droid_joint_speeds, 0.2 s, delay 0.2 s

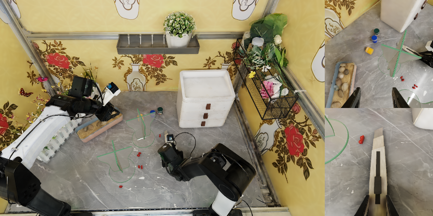R joints 43 96 28 18 25 27, 301 -124 19, 72 9 -69, 13 -99 1, 25. L joints -18 92 88 -47 21 25, 388 123 262, 46 -51 -73, -75 -66 -1, 44. Camera -138 -71 894, 64 -2 -76, -2 -100 1

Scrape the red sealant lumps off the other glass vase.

[0.00, 0.00, 0.00, 0.00, 0.00, 0.00, 1.00, 0.01, 0.00, -0.01, 0.02, 0.01, 0.00, 0.53]
